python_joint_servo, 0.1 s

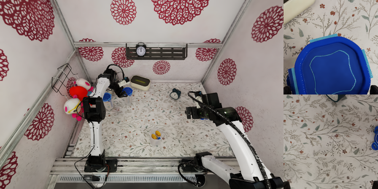R joints 8 60 69 -67 2 4, 248 -269 261, 57 4 -82, 8 -100 0, 92. L joints -3 132 123 -64 31 56, 508 195 148, 23 -52 -82, -90 -44 2, 93. Camera -130 53 879, 64 0 -77, 0 -100 0
right.servo_j([0.141, 1.045, 1.206, -1.176, 0.039, 0.073])
right.gripper.move(0.092)
left.servo_j([-0.054, 2.307, 2.149, -1.118, 0.541, 0.976])
left.gripper.move(0.093)

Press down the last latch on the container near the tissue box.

right.gripper.move(0.093)
left.servo_j([-0.056, 2.288, 2.087, -1.041, 0.533, 0.976])
